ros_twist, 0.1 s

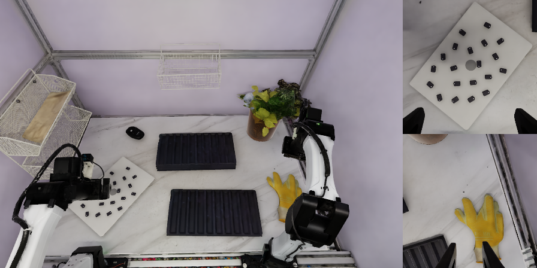R 339 -412 213, 32 -11 -94, -31 -95 1, 28. L 223 313 185, 47 3 -88, 3 -100 -2, 93. Camera -121 -55 905, 63 -2 -77, -2 -100 0

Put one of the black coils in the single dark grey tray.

right_twist: {linear: {x: 0.004, y: -0.001, z: 0.004}, angular: {x: -0.02, y: -0.03, z: 0.00}}
right_gripper: {position: 0.027}
left_twist: {linear: {x: -0.003, y: -0.001, z: 0.001}, angular: {x: 0.00, y: 0.00, z: 0.00}}
left_gripper: {position: 0.093}
